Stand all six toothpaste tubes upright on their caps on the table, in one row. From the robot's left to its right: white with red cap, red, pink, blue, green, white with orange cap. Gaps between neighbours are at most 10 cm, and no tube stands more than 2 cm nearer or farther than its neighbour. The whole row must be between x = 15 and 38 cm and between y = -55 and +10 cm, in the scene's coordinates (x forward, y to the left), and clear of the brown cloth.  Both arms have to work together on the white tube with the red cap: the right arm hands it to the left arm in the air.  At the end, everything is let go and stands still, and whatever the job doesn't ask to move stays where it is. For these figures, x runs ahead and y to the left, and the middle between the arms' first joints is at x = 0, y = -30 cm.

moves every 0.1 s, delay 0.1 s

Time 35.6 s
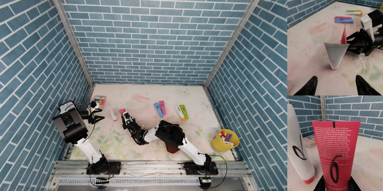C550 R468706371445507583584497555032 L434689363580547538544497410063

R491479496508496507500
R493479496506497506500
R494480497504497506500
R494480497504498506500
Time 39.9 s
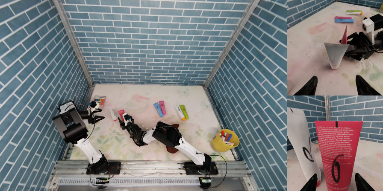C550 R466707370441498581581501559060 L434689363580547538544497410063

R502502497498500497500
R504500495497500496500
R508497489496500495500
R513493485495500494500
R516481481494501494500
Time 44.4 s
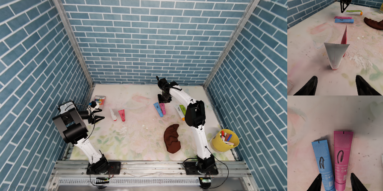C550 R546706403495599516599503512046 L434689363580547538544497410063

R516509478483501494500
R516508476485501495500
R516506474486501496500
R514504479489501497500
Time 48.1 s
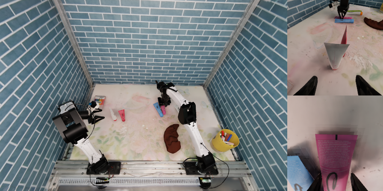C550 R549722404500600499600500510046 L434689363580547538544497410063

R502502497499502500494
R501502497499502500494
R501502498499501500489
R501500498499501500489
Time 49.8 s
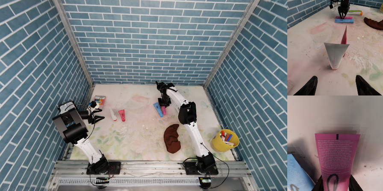C550 R550722403501600497600499508036 L434689363580547538544497410063

R495446512519498504500
R492447510523497507500
R485451504528495509500
R473451513535494512500
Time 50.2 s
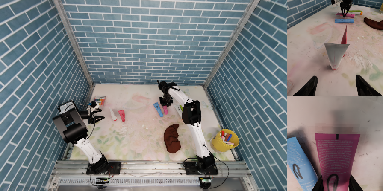C550 R553715399502600503600498508036 L434689363580547538544497410063

R458455514539492513500
R448457512540491514500
R443457509539491514500
R443456509538493514500
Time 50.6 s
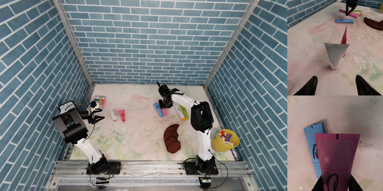C550 R546710393494596526599502515036 L434689363580547538544497410063

R452456513533496513500
R453456511531497514500
R453456508531497514500
R454457503529497513500
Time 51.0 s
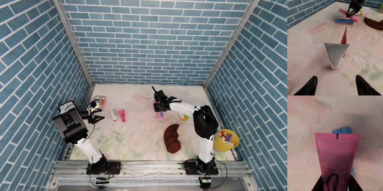C550 R534707389486588545597504523036 L434689363580547538544497410063

R450456500530496514500
R448454500531497515500
R450454500530498515500
R448453499530498516500
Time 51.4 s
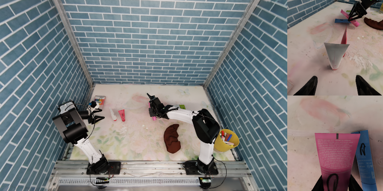C550 R523707383479579558595503530036 L434689363580547538544497410063

R448451498531498517500
R452452498529498517500
R451454496530497518500
R450457496530497518500
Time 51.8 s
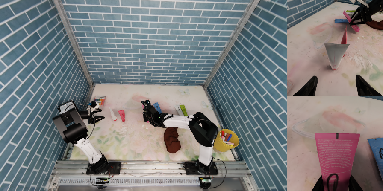C550 R509704377470563572593502537036 L434689363580547538544497410063

R455462497528498516500
R455469495528497515500
R459470495527497515500
R464469496525497515500
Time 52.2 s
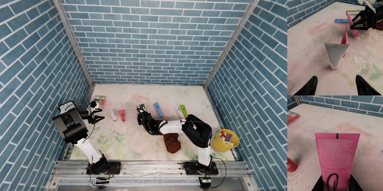C550 R498704373462545581591501542036 L434689363580547538544497410063

R467467496525497516500
R471465497525497516500
R474467497524497516500
R478468496521497515500
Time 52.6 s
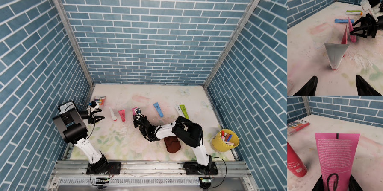C550 R490704372457529585589498546036 L434689363580547538544497410063

R481470496519497514500
R483472496518497513500
R484474496518496513500
R484475496516496512500
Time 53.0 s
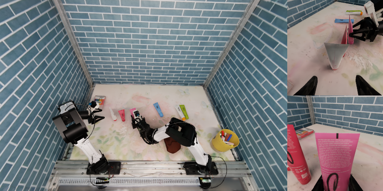C550 R488704371454516587588497547036 L434689363580547538544497410063

R485478497516496511500
R485480496516495510500
R487480496513495509500
R490480495510496508500
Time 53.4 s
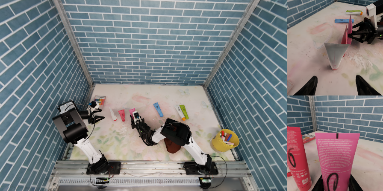C550 R486704372452504588588496548036 L434689363580547538544497410063

R491481495507496507500
R491481495506497506500
R491481495505497506500
R491481495505497506500
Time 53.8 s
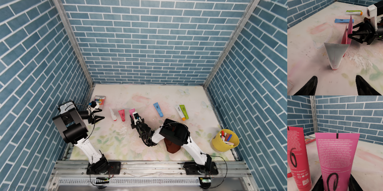C550 R486704372452503588587495548036 L434689363580547538544497410063

R492482495505497507500
R493483496504497507500
R496485497503498506500
R499489499502499504500
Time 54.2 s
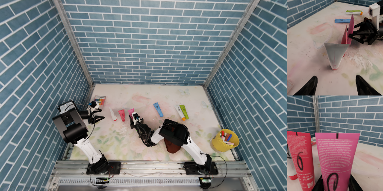C550 R484701371449499586586497550036 L434689363580547538544497410063

R500493500
R500496500
R500498500
hold
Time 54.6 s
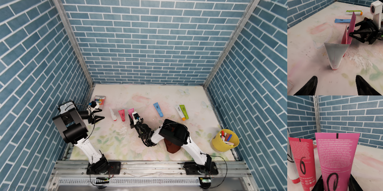C550 R484700371449496586586498551036 L434689363580547538544497410063

hold
R500505500501500500509
R500511500502501499500
R500516500
R501521500
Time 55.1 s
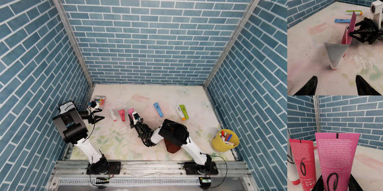C550 R483700371449494586586498551036 L434689363580547538544497410063

R502519500
R502514500
R502509500
R502510500
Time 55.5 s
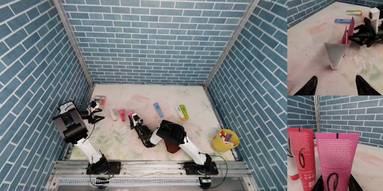C550 R483704371449494586586497551036 L434689363580547538544497410063

R502510500
R502510500
R502508500499500498525
R502507500499500498525
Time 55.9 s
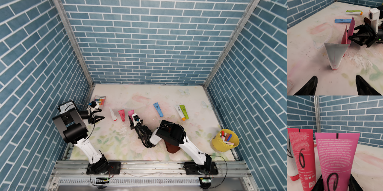C550 R483704370449493586586498551042 L434689363580547538544497410063

R502506500499500498514
R501506500498500497500
R503505497497500496500
R505503494496500496500
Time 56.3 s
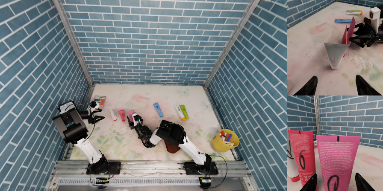C550 R483703370449492586586499551060 L434689363580547538544497410063

R509500489495500495500
R512494484494501494500
R514486480492501495500
R516483478491502495500
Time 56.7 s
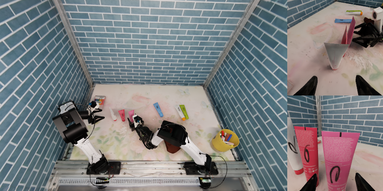C550 R485703366447497585585496552060 L434689363580547538544497410063

R517487484486503493500
R518495490482504490500
R523503498477505487500
R528510501473505484500
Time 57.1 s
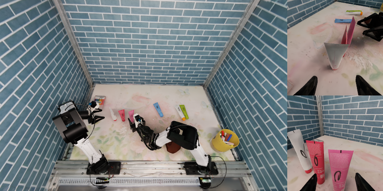C550 R487691361447507585585501553060 L434689363580547538544497410063

R536519505471505482500
R542525508469505481500
R548528514469505480500
R550527516468505481500
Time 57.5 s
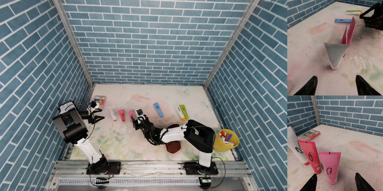C550 R495690364453533582587503549060 L434689363580547538544497410063

R551525516469504482500
R552525515469503483500
R541523506475502486500
R541522504476502487500
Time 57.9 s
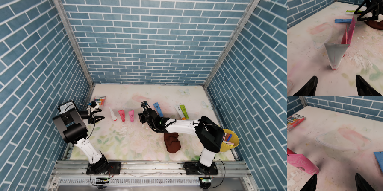C550 R506692372461555574589503545060 L434689363580547538544497410063

R543520506475502488500
R536514505479501490500
R541514510478502490500
R543521509476502487500
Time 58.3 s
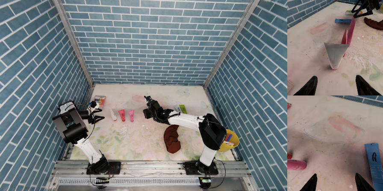C550 R516694379467570563591505541060 L434689363580547538544497410063

R537524504478501488500
R540529504475501486496
R544533502472501485500
R536527500477500487500
